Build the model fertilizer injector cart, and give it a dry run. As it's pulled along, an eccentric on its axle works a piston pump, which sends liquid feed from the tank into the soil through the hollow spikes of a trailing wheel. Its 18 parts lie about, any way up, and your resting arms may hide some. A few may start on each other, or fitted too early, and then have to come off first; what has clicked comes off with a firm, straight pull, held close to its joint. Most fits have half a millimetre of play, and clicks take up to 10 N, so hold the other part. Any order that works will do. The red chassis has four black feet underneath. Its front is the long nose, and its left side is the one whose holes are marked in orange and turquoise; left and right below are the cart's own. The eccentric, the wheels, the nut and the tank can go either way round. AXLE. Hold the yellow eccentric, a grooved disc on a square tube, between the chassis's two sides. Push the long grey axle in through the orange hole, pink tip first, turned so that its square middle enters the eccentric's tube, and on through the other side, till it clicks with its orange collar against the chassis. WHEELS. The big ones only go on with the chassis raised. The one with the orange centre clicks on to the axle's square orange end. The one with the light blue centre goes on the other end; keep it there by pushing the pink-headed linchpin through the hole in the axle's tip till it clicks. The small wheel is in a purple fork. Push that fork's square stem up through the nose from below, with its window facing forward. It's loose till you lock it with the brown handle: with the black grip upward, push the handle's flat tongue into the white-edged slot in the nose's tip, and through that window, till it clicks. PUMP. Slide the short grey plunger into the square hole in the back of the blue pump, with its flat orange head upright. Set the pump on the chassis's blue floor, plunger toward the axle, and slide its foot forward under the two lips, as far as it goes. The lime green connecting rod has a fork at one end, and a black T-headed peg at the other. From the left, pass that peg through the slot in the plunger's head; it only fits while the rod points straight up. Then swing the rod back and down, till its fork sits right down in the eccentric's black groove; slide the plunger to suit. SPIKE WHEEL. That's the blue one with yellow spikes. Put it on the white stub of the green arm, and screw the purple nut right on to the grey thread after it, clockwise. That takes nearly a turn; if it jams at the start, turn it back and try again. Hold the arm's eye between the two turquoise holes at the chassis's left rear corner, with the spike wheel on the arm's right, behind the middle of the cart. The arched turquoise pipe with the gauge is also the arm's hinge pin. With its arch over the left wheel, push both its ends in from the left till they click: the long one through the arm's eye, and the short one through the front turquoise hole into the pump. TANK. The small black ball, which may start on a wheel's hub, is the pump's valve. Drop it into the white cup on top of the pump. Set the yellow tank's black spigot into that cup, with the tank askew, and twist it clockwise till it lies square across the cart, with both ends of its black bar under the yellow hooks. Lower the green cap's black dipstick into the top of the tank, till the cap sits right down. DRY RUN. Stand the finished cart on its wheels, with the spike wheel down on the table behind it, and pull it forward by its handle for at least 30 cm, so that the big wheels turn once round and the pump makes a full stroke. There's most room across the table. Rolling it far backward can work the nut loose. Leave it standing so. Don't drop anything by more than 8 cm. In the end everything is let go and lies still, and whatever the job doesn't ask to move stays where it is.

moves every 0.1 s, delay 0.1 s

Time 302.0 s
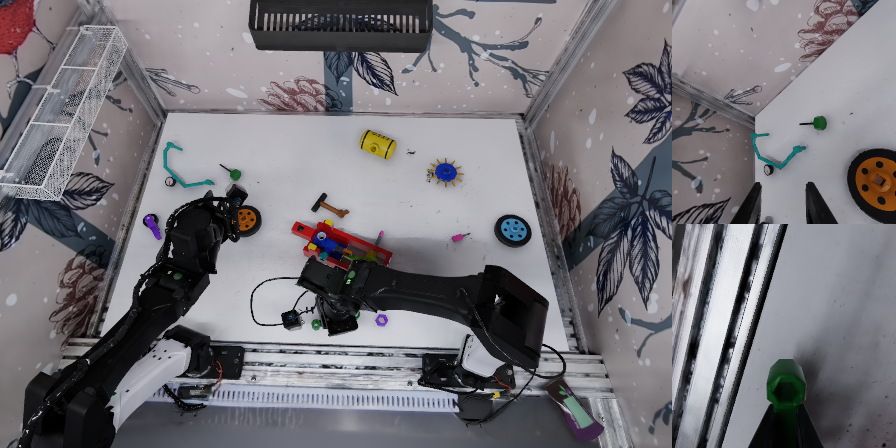C563 R488717296472596491472501596013 L428681358492531595569570483028

R489512489500494502490
R493508492500495502490
R495507493500496502490
R495506495500497502490
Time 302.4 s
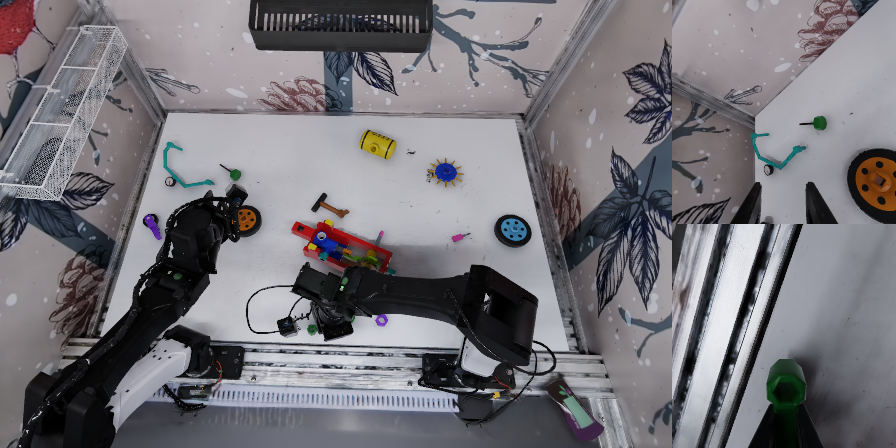C563 R486721294472595490469501595013 L428681358492531595569570483028

R496508495500497501490
R497510495500497501490
R498507496500497501490
R499506496
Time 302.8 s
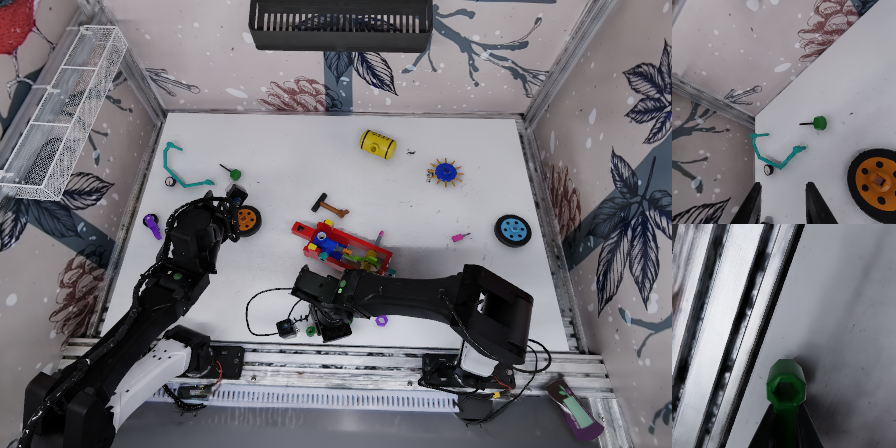C563 R486724293472595490468501595013 L428681358492531595569570483028

R498505497
R499506496
R499506496
R499504496
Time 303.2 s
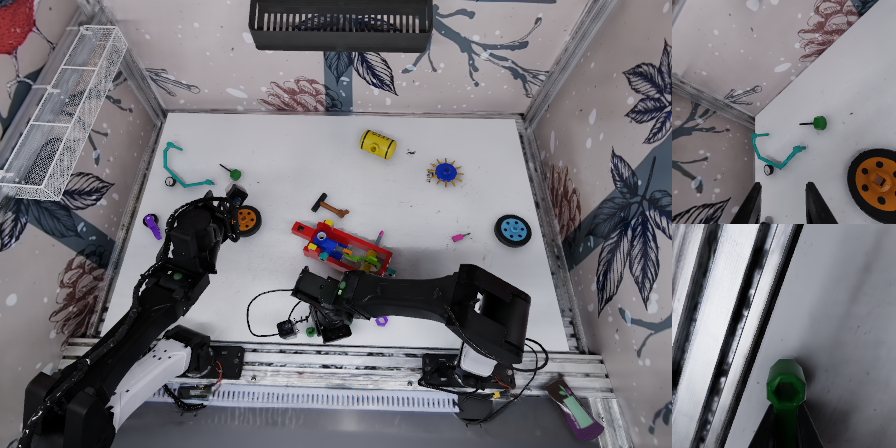C563 R485725293471595490468500595013 L428681358492531595569570483028

R499502496
R499501496
R499501496
R500501496
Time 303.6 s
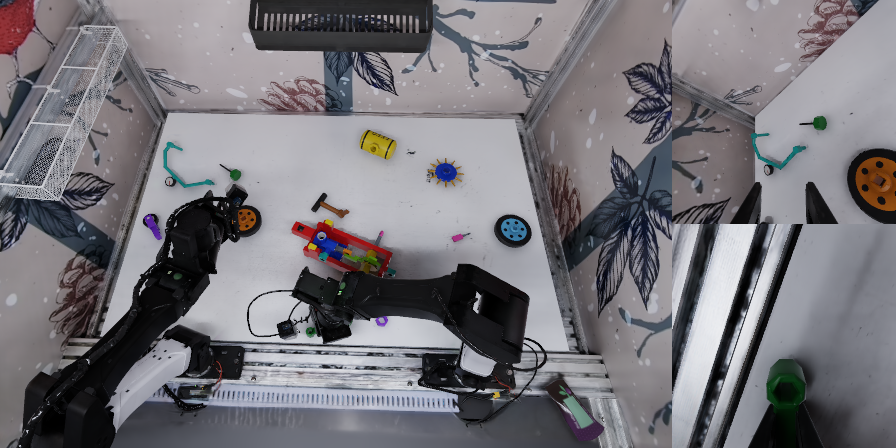C563 R485726294471595490468500595013 L428681358492531595569570483028

R500501496
R500500496
R500500497
hold
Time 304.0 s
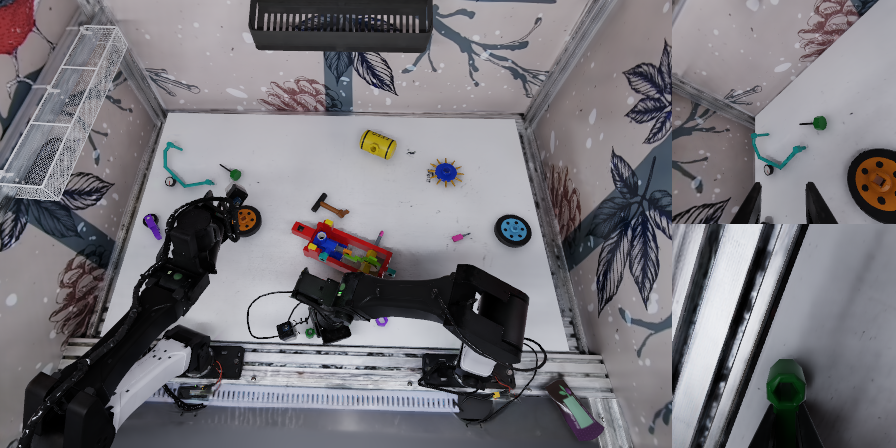C563 R485726293471595490467500594013 L428681358492531595569570483028

hold
hold
hold
R501500500499500500520
R501500500499500499520
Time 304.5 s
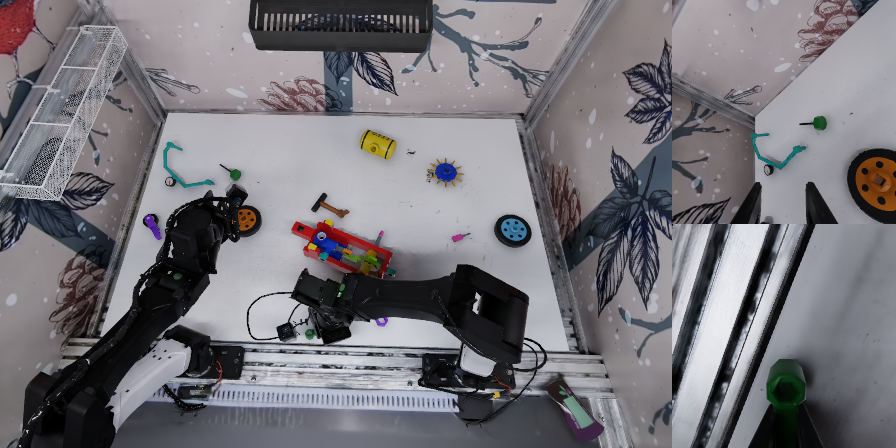C563 R485726292471595489466500594016 L428681358492531595569570483028

R501500501500500500516
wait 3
R501497502
R502495501
R503492502
R502489502
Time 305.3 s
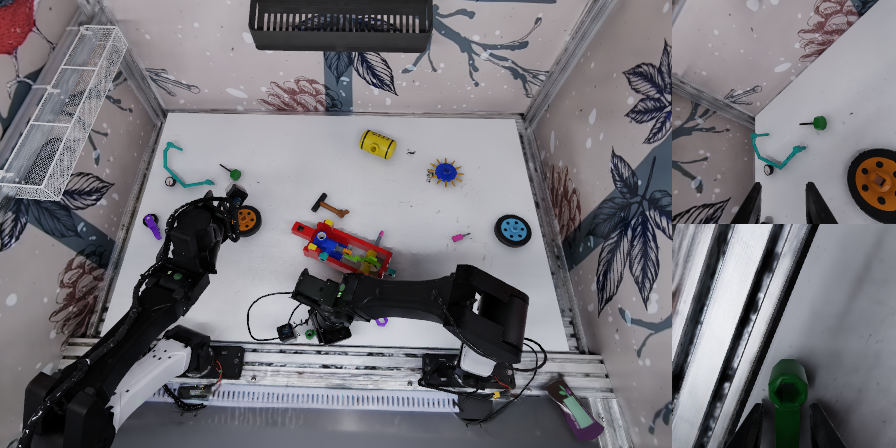C563 R485726292471595489465501594032 L428681358492531595569570483028

R503482503
R503475504
R504465507501501503508
R503459509501501503508
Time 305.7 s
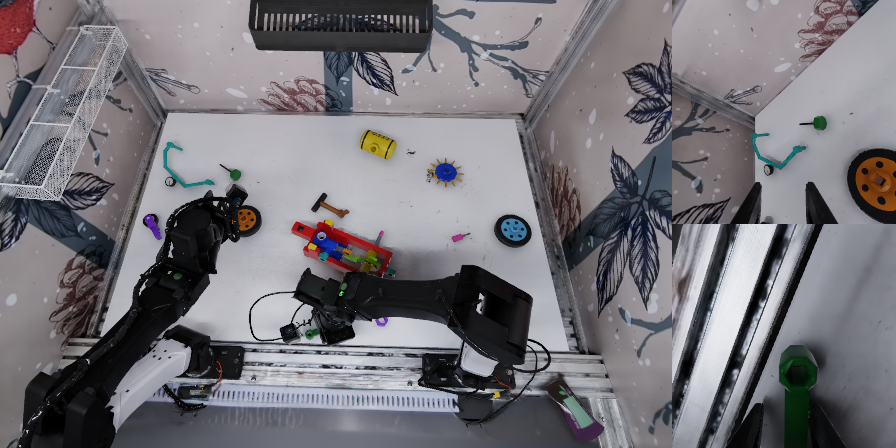C563 R488723292473596488465502594035 L428681358492531595569570483028

R506452512501502503515
R509448514501503503511
R516439518500505502506
R520433521500506502500
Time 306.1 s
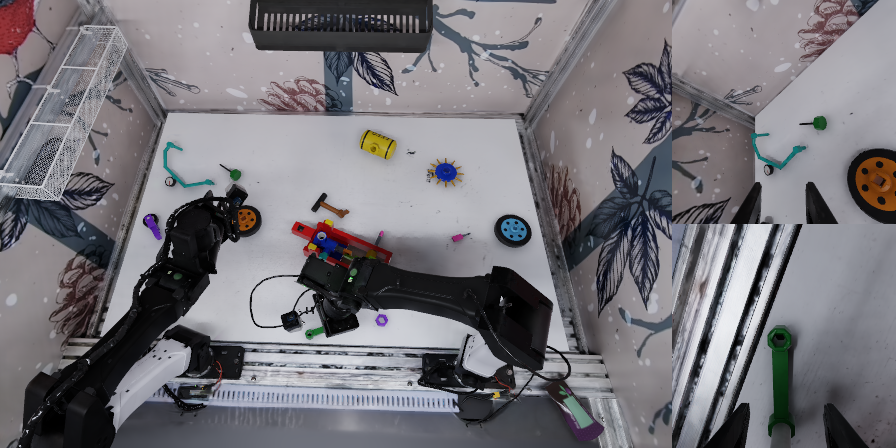C563 R490709297470595490469500595050 L428681358492531595569570483028

R527435528500507502500
R534442531500508501500
R538462531499508500500
R537477529499508500500
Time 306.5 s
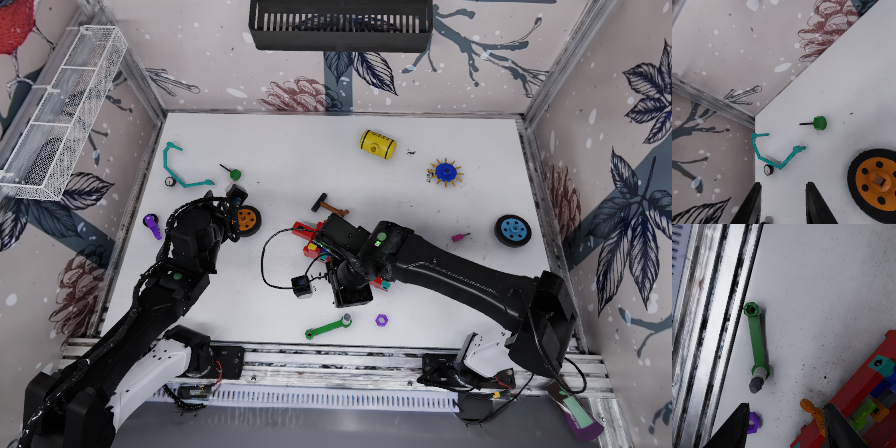C563 R498692309466594495480498598050 L428681358492531595569570483028

R534487527499507501500
R521489517500503502500
R519492519501503503500
R520496522501504504500
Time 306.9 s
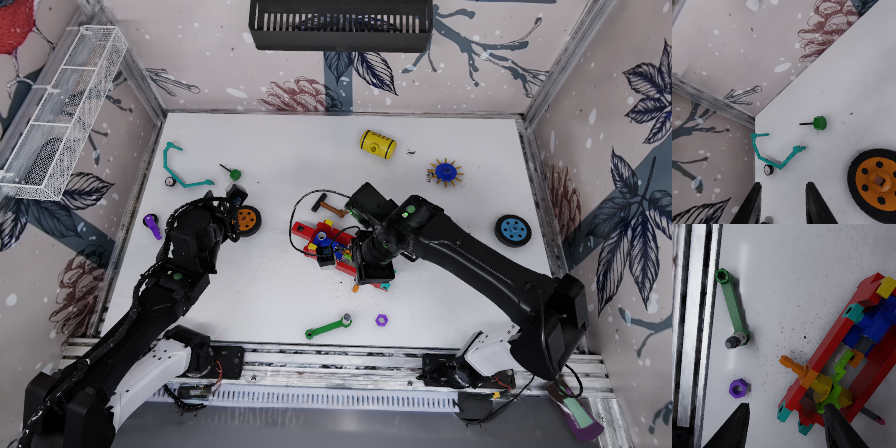C563 R507691317467594496488500599050 L428681358492531595569570483028

R524499529501506504500
R520499523501505504500
R517501522502504504500
R518503524502504504500
